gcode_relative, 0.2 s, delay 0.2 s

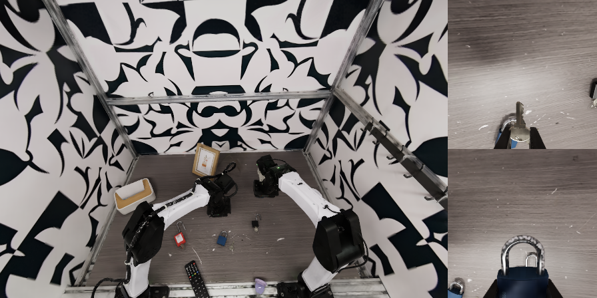R 354 -181 146, 24 13 -96, 0 -99 -13, 37. L 287 -8 86, 2 -20 -98, -4 -98 20, 18. Camera -62 -17 877, 70 0 -72, -2 -100 -2

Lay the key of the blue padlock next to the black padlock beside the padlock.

T1 G91 G1 X0.8 Y1.1 Z0.8 A0.1 B-0.2 C0.1 S0.0
T2 G91 G1 X7.8 Y-0.6 Z-13.8 A0.8 B0.4 C-0.3 S11.8
